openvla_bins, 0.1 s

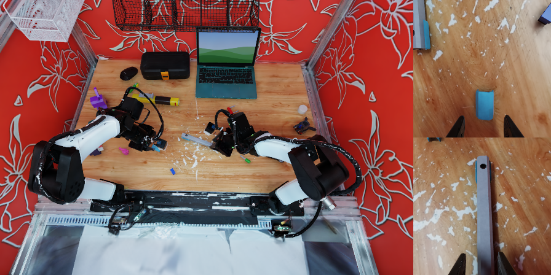R 31 27 916, -65 11 75, 37 -82 44, 31. L -219 28 895, 36 37 86, -38 90 -23, 41. Camera 869, 1 -46 -89

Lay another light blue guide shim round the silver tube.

129 127 126 129 128 127 82 128 127 128 126 127 128 109
